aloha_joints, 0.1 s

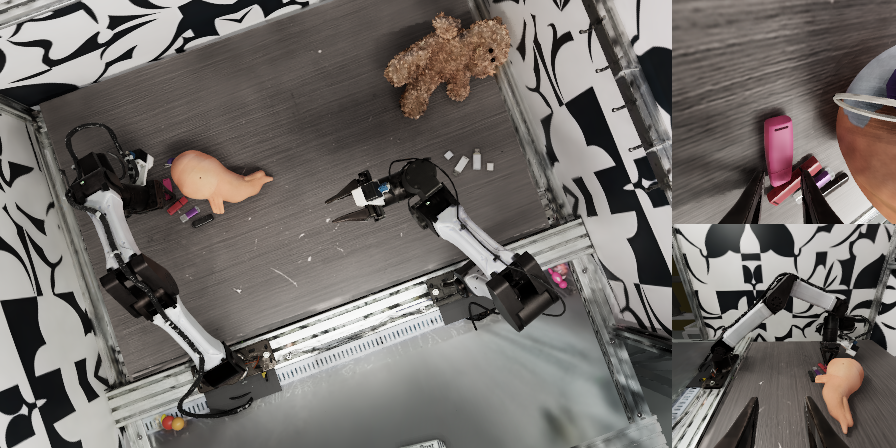R joints 18 79 39 41 -72 2, 253 -52 268, 0 100 0, 100 0 -1, 34. L joints 12 142 120 -77 23 24, 440 321 19, -10 -42 -90, -14 -89 43, 28. Camera 172 -28 1389, 5 -1 -100, -34 -94 0
[0.210, 2.481, 2.098, -1.350, 0.400, 0.414, 0.31, 0.310, 1.376, 0.682, 0.712, -1.249, 0.033, 0.37]

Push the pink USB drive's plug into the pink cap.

[0.220, 2.486, 2.142, -1.396, 0.387, 0.424, 0.38, 0.310, 1.376, 0.682, 0.712, -1.249, 0.033, 0.38]
